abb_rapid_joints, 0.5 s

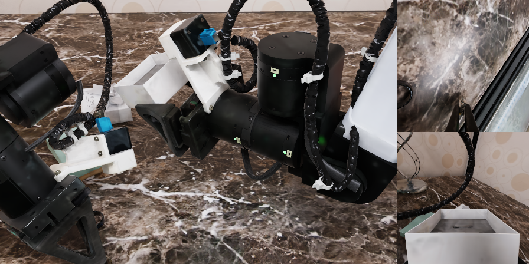R joints 54 109 29 74 2 -12, 268 52 110, 61 78 -11, 78 -59 20, 70. L joints -38 71 25 -35 33 0, 92 123 26, -21 -52 -83, -58 -62 54, 7. Camera -146 9 397, 76 0 -65, 0 -100 -1
T_ROB_R: MoveAbsJ [53.8,108.9,28.6,73.6,2.2,-11.9], vmax, fine, tool0;
T_ROB_R: g_MoveTo 70.2;
T_ROB_L: MoveAbsJ [-37.6,70.9,25.4,-35.5,33.3,0.3], vmax, fine, tool0;
T_ROB_L: g_MoveTo 7.3;

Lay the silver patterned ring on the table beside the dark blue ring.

T_ROB_R: MoveAbsJ [53.8,108.9,28.6,73.6,2.3,-11.9], vmax, fine, tool0;
T_ROB_R: g_MoveTo 66.2;
T_ROB_L: MoveAbsJ [-37.1,71.1,25.2,-32.6,34.2,-0.7], vmax, fine, tool0;
T_ROB_L: g_MoveTo 0.7;
